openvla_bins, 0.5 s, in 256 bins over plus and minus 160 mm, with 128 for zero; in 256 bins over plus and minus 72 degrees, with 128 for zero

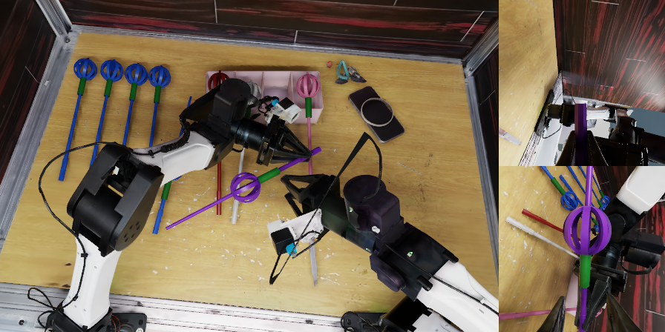R 75 42 689, -66 -36 66, -18 -78 -60, 40. L 112 -22 763, 93 37 -7, 12 -48 -87, 11. Camera 846, 2 -40 -92

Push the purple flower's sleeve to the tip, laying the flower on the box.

128 128 128 128 128 128 109 128 128 128 128 129 128 25
